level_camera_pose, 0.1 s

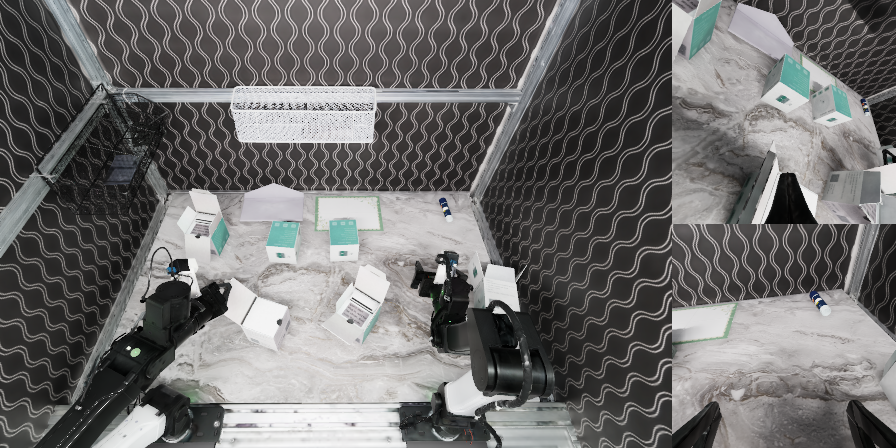R 285 799 492, 6 28 96, 99 7 -9, 92. L -253 702 373, 30 49 82, 79 -61 8, 0. Camera 895, 1 78 63, 100 -1 0
R571700373506528596599507491092 L437675343530549582579439508000

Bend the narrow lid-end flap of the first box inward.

L436670349544542579569428501000
